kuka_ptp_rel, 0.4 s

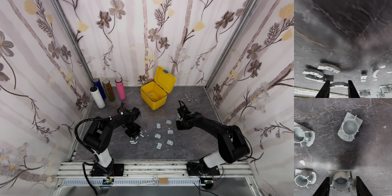R joints 21 88 50 -40 3 15, 277 -206 42, 22 3 -98, 11 -99 0, 41. L joints -27 99 59 -56 20 -72, 208 134 31, -24 -23 -94, 70 -72 0, 28. Camera -131 62 897, 63 -1 -77, -1 -100 1

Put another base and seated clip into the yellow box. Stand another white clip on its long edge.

R: PTP_REL {A1 3.37, A2 7.72, A3 16.05, A4 5.93, A5 2.61, A6 -3.76}
R: GRIP(35.5)
L: PTP_REL {A1 -5.55, A2 -4.01, A3 -0.60, A4 4.69, A5 -10.85, A6 20.28}
L: GRIP(23.1)
